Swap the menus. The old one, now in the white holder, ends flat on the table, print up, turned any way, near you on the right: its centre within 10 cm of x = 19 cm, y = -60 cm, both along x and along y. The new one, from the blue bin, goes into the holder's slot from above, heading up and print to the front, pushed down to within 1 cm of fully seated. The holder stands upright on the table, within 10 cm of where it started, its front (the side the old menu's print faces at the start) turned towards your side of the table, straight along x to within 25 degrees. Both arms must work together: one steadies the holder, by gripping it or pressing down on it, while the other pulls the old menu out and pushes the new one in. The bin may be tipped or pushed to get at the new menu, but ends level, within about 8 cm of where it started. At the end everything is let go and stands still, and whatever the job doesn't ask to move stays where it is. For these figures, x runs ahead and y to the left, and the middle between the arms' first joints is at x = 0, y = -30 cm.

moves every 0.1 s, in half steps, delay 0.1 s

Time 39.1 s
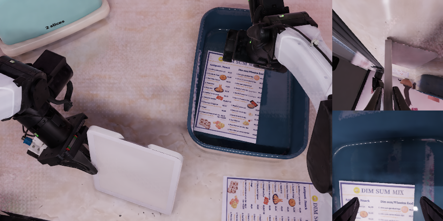C568 R550693359506593537598501481085 L466684296562568461529526592014

R505508495 L496504501
R502502498 L496504501
L496504501
L494504501
L494504501
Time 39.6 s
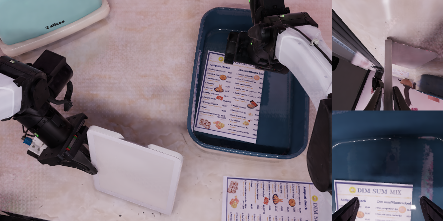C568 R551694358507593536598500482085 L466684296562568461529526592014

L496504499
R506504501502504500500 L496504499
R513508502502508500500 L496504499
R515510501500508500500 L496504501
R512516500500506500500 L496504501
R506522499 L494504501
R502522498 L494504501
